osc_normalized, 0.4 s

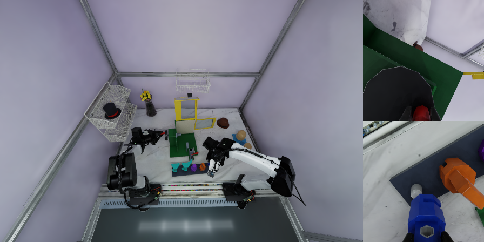R 143 -135 116, 2 3 -100, 42 90 4, 22. L 348 216 153, 57 -78 -27, 48 4 88, 16. Camera -126 80 892, 62 -2 -78, -2 -100 1

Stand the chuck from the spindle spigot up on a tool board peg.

[-0.003, -0.002, -0.007, -0.011, 0.003, -0.006, 1.00, 0.000, 0.000, 0.000, 0.000, 0.000, 0.000, 0.99]
